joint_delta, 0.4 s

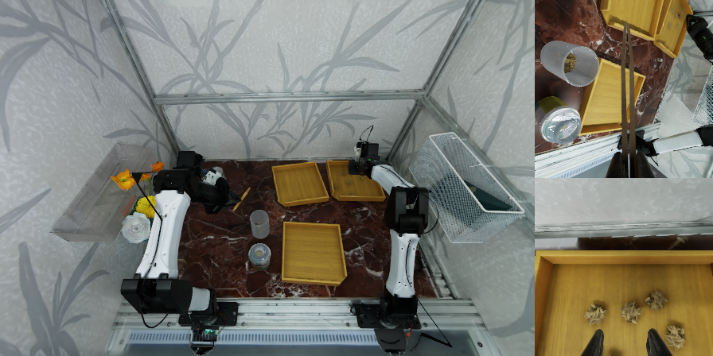R joints -1 134 110 -22 0 -1, 616 -318 83, 68 -2 -73, -3 -100 0, 34. L joints 1 80 94 -82 41 -32, 272 196 303, 27 -65 -71, 29 -65 70, 8. Camera -125 69 888, 64 4 -76, 2 -100 -3

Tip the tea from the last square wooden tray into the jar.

R438490502504474468501 L500500500500500500492
